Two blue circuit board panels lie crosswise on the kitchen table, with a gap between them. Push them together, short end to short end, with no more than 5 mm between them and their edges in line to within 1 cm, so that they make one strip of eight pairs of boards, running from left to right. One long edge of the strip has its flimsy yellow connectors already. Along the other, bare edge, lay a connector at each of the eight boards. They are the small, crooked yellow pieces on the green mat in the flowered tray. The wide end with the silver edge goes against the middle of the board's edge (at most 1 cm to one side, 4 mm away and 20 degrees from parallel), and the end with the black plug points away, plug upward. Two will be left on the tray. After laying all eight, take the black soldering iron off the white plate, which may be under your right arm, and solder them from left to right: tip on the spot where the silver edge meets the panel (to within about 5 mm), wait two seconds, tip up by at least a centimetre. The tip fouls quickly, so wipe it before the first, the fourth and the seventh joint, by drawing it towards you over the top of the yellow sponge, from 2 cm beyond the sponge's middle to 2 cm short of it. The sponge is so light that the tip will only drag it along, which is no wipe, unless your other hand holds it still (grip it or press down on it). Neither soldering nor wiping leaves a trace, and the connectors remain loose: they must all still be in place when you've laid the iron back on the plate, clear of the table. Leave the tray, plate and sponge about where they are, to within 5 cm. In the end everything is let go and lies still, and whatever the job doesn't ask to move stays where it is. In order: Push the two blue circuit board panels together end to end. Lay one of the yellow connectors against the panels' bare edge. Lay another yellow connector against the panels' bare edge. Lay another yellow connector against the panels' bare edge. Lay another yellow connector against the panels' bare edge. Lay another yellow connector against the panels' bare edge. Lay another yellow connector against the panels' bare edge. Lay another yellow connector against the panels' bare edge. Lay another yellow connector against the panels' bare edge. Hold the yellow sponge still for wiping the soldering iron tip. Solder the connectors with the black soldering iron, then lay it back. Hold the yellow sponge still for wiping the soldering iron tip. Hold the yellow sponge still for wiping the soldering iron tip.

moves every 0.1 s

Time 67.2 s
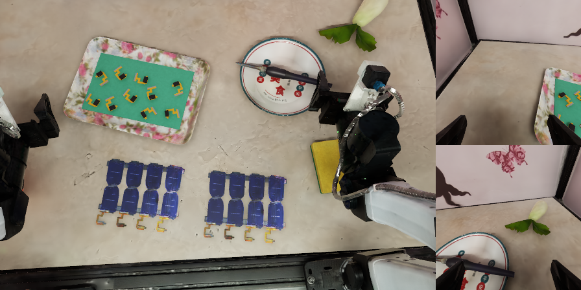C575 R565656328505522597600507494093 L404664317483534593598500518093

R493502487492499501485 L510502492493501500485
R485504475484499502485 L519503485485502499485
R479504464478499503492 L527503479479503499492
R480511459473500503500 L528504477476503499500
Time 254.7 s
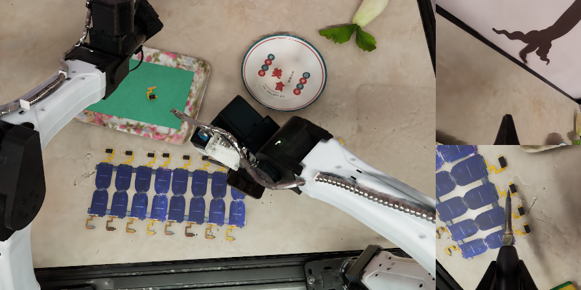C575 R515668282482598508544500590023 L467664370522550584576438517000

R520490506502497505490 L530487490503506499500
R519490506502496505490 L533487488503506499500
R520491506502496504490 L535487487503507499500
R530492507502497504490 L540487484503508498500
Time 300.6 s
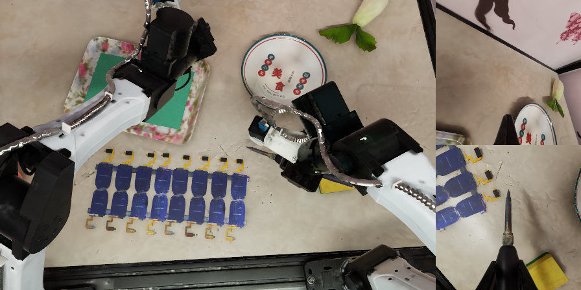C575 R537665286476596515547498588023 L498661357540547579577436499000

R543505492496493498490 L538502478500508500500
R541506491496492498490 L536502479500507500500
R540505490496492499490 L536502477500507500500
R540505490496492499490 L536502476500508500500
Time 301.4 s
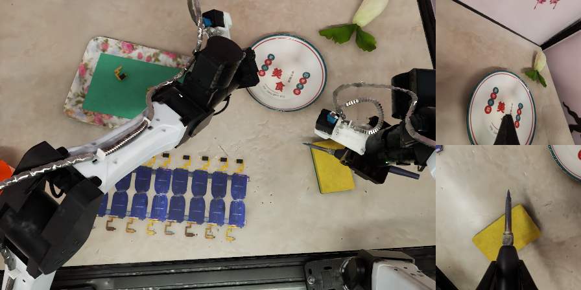C575 R565666289480597511547499588023 L520661342552547571576436487000

R534501498498492500490 L534501472500508500500
R532502497497492501490 L534501471500508500500
R530502497497493501490 L532501472500507500500
R519507496497493502490 L531501471500507500500
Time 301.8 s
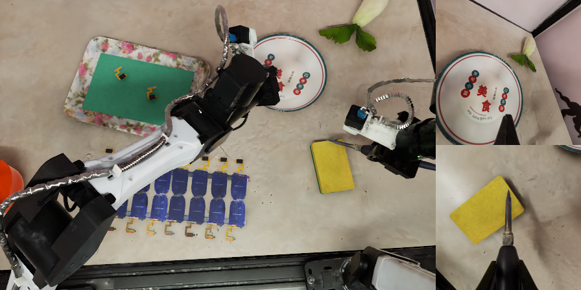C575 R579666291481598511546499589023 L532661331559547566574436479000

R509512495497493502490 L531501470500508500500
R502515494497494502490 L530501471500507500500
R499515494498496502490 L529501469500507500500
R497514493498497502490 L530501467500508500500
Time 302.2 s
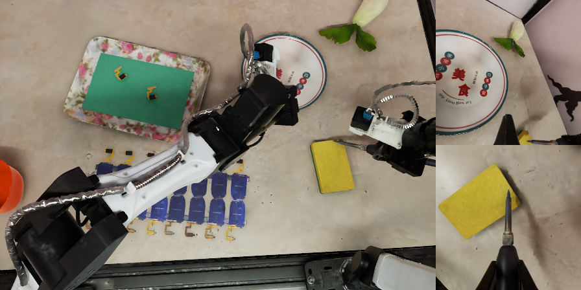C575 R582669292481598510542499591023 L542661321564547560572437473000

R495514491497498502490 L528501468500508500500
R495513491497499502490 L527508468499507501500
R495513491497499502490 L525515469499507502500
R495512491497499502490 L524522469498507503500
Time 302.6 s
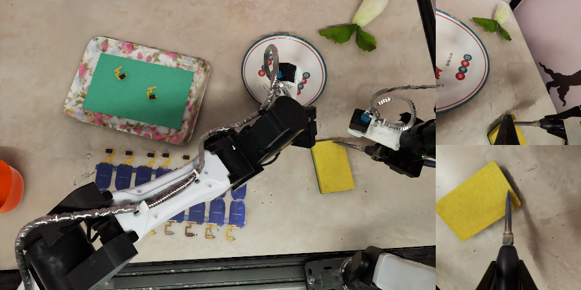C575 R582671292482598511542498591023 L550661310569547554570436467000

R495511491497499502490 L522530469497507504500
R495510490496499502490 L521538469496506506500
R494509490496499503490 L517542473496505506500
R494509489496499503490 L515545475496505507500
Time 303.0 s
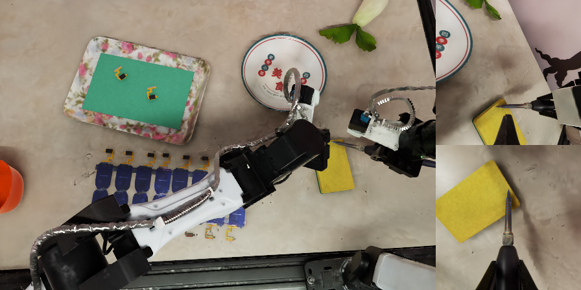C575 R582671292482598511542498591023 L557666300572550548569438463000

R494508489496499503490 L512542478496504506500
R494508489496499503490 L509536484497503505500
R495506491496499502490 L506535488497502505500
R496504493497499502490 L504535491497502505500
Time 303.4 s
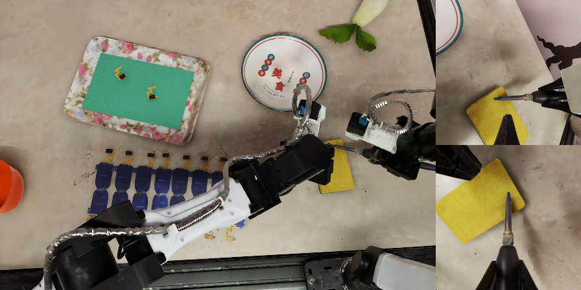C575 R582673291481598509542500591023 L559671295572553545569439461000

R497502495 L502532494497501505500
R497502495 L501533496497501505500
R498501496 L501532497497500505500
R498501496 L500532497497500505500
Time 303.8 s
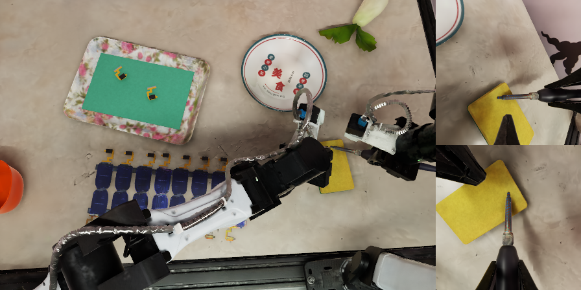C575 R581673291480598509541500591023 L559674294571555544570440462000

R498501496 L500532497498500505500
R499500497 L500530497498500504500
R500500498 L500528497498500504500
L500528497498500504500
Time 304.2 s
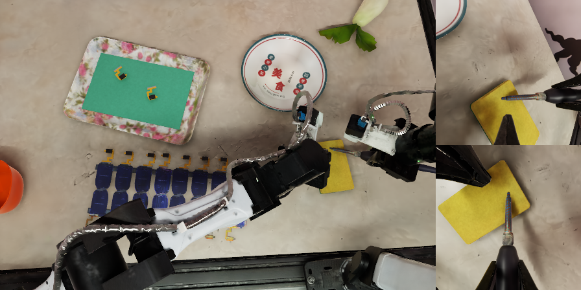C575 R581673290479597508541502591023 L559678294570557543571441462000

L500528497498500504500
L500528497498500504500
L500527498498500504500
L500525498498500504500
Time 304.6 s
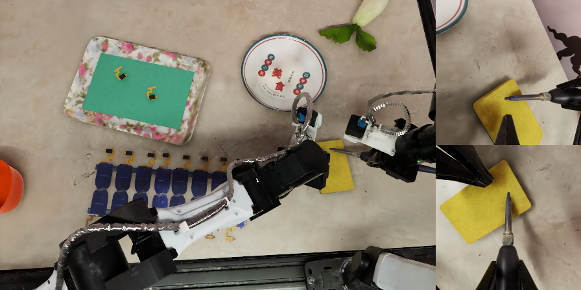C575 R581673290479597507541502591023 L559679294570557543572441462000

L500523498498500503500
L500522498498500503500
L501522498498500503500
L501522498498500503500
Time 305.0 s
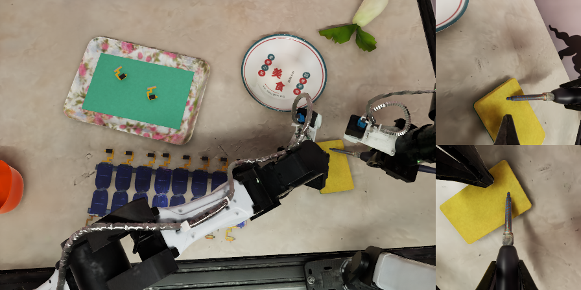C575 R581673290479597507541502591023 L559680294569558543572442463000

L500519498499500503500
L500511498
L500506498
R501499502 L500506498
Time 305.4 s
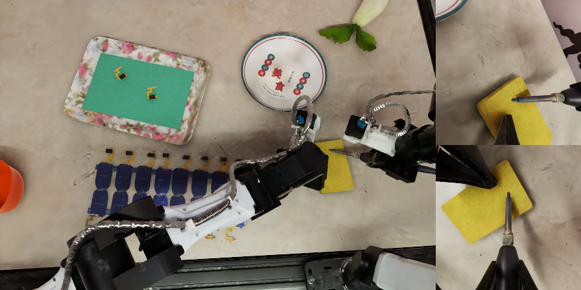C575 R581673289479597506541503591023 L559683294569559543573442463000

R501499502 L500506498
R501499502 L499506498
R501499502 L499506498
R501499502 L499505498
R501499502 L498505498
R501499502 L498505498
R501499502 L498505498
R501499502 L498505499
R501499502 L498505499
R501499502 L498505499
